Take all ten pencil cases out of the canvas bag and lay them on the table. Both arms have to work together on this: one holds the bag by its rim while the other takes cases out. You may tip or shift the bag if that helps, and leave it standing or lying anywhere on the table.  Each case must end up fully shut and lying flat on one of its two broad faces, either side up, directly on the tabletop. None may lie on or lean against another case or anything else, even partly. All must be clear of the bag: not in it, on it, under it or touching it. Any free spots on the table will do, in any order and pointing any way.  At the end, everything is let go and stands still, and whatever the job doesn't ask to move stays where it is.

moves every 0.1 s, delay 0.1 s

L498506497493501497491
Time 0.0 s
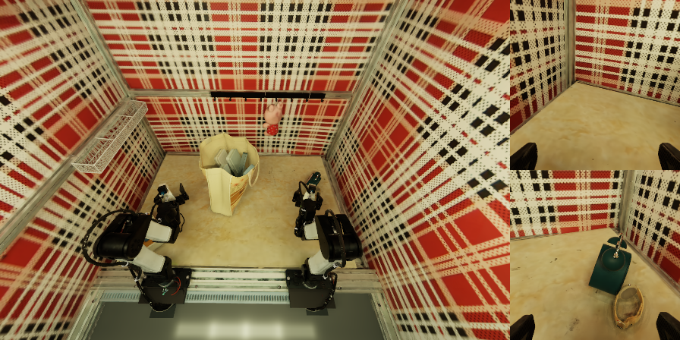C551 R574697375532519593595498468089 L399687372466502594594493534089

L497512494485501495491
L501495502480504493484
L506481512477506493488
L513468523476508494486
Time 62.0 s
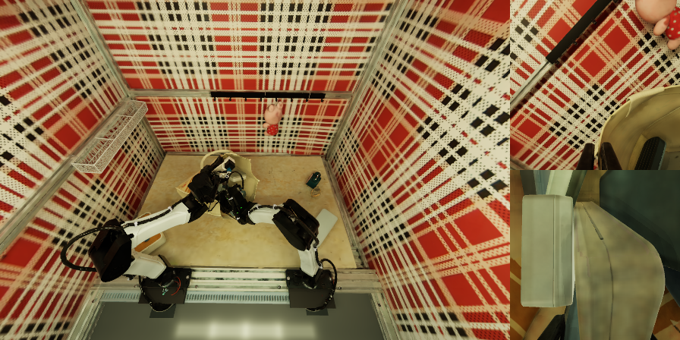C551 R452697363424543550533590473043 L466642382514493599571571495005

R500497501504500507491 L507507498498503501496
R500497500505501509494 L507508498498503501496
R500499500504500507464 L507508498498503501496
R500498500503500506466 L507508498498503501496
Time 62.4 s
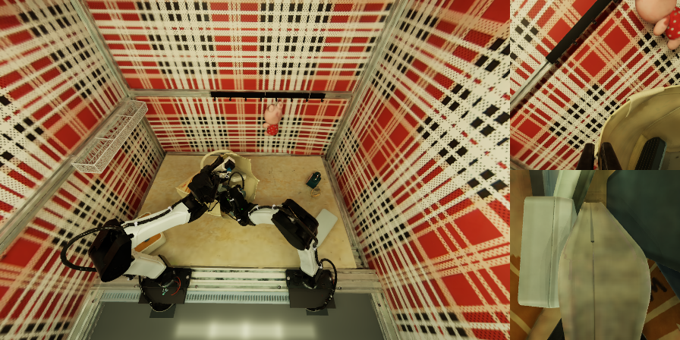C551 R452697363423538551529593476031 L466642382514493599571571495005

R500498500502500504472 L507507498498503501496
R500497500501500504472 L507507498498503501496
R500497500501500504472 L507507498498503501496
R513494493502499503490 L507507498498503501496
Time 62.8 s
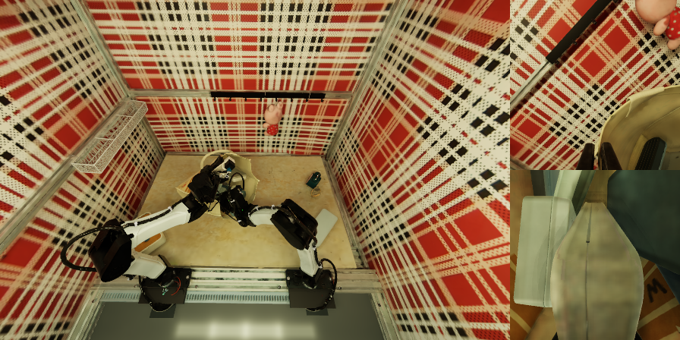C551 R452697363422536552528593477028 L466642382514493599571571495005

R525490486502498502490 L507507498498503501496
R525489487 L507507498498503501496
R530485483501498499490 L507508498498503501496
R533483483501498498490 L507508498498503501496
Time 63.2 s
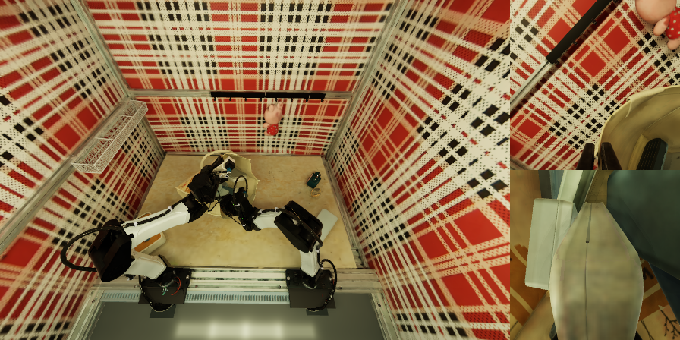C551 R457697359421534551527594479028 L466642382514493599571571495005

R537482481502497498490 L507508498498503501496
R540481480502497498490 L507507498498503501496
R540481481502498498490 L507508498498503501496
R540481481502498498490 L507507498498503501496
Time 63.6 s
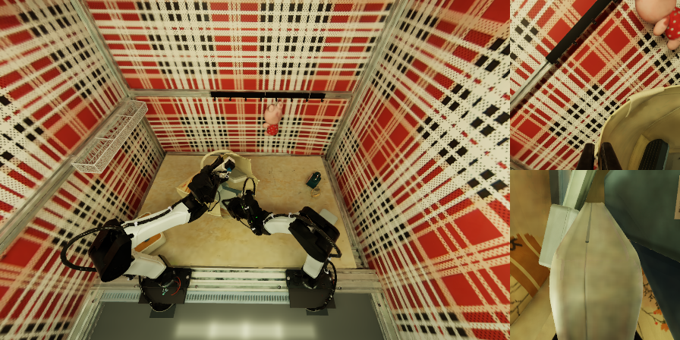C551 R467693353420535549529594480028 L466642382514493599571571495005

R539480480502498498490 L507508498498503501496
R540481479502497498490 L507508498498503501496
R538484477501497498490 L507508498498503501496
R538486476500497498490 L507508498498503501496
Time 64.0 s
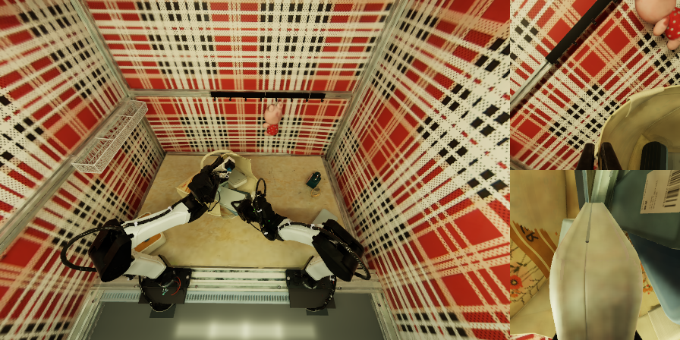C551 R480687348421534550529594482028 L466642382514493599571571495005

R537488475500497498490 L507508498498503501496
R536490476499497498490 L507508498498503501496
R526495482499497498490 L507507498498503501496
R521498484498498497490 L507508498498503501496
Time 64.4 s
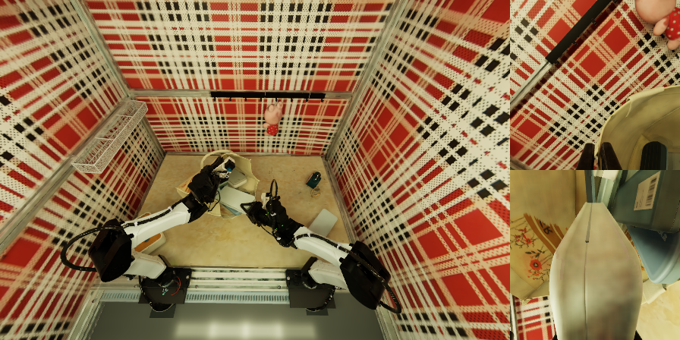C551 R491680342420531551527595484028 L466642382514493599571571495005

R518502485497498497490 L507508498498503501496
R520503485497498497490 L507508498498503501496
R519500487497498497490 L507507498498503501496
R515501489498498497490 L507508498498503501496
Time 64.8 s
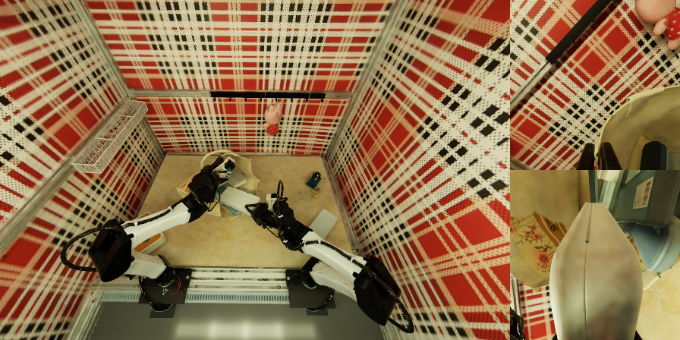C551 R496678339420531551527595485028 L466642382514493599571571495005

R512503489497498497490 L507508498498503501496
R511502489498498498490 L507507498498503501496
R511501490498498498490 L507507498498503501496
R511500491 L507507498498503501496
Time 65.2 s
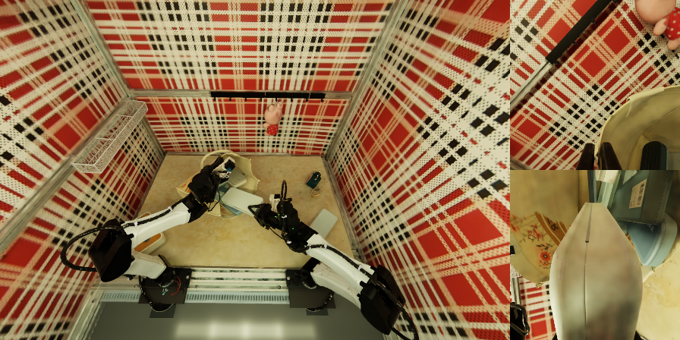C551 R499676337420532551528595484028 L466642382514493599571571495005

R510502491498498498490 L507508498498503501496
R507503492498498498490 L507507498498503501496
R505503493 L507507498498503501496
R504503494 L507507498498503501496
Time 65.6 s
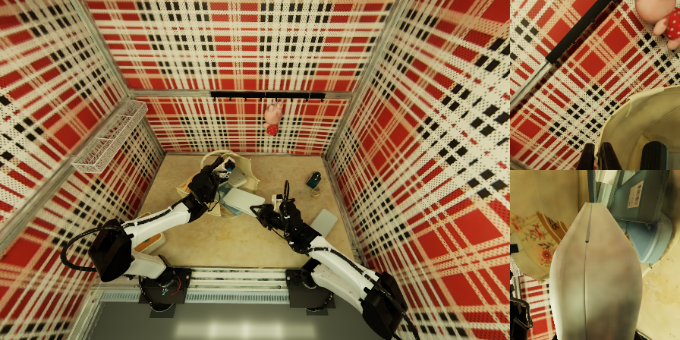C551 R501676336420533550528594483028 L466642382514493599571571495005

R504502495 L507507498498503501496
R503501495 L507508498498503501496
R503501495 L507508498498503501496
R503500496 L507507498498503501496
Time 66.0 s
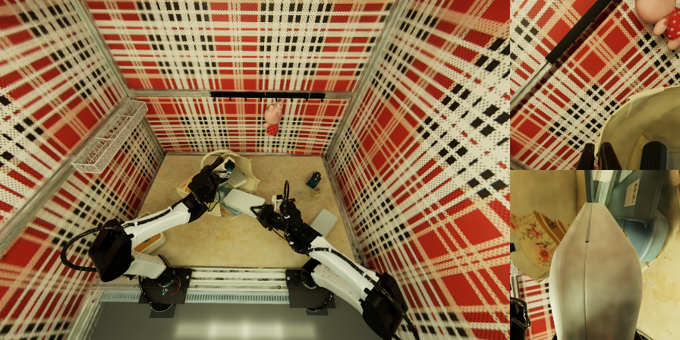C551 R501676336420534550529594483029 L466642382514493599571571495005

R502501498 L507507498498503501496
R501502499 L507507498498503501496
R500502499 L507508498498503501496
L507507498498503501496
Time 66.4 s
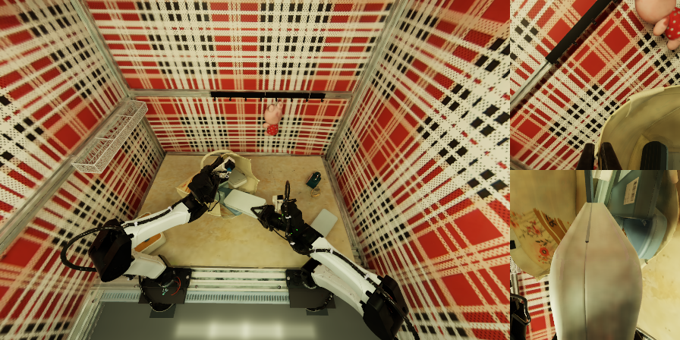C551 R502676335420534549530594483029 L466642382514493599571571495005

L507507498498503501496
L507507498498503501496
L507507498498503501496
R513482498502501502490 L507508498498503501496
R526463495503503504490 L507507498498503501496
R534445505504506504490 L507508498498503501496
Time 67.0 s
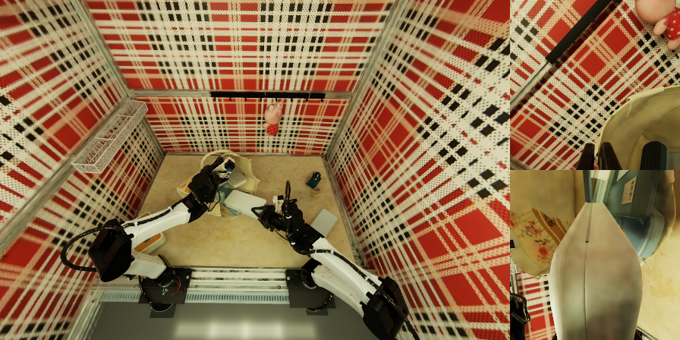C551 R504675335420534550529594482029 L466642382514493599571571495005

R533433514506508504490 L507508498498503501496
R530447520504509502490 L507508498498503501496
R530470520500509499490 L507507498498503501496
R531487519496509497490 L507507498498503501496
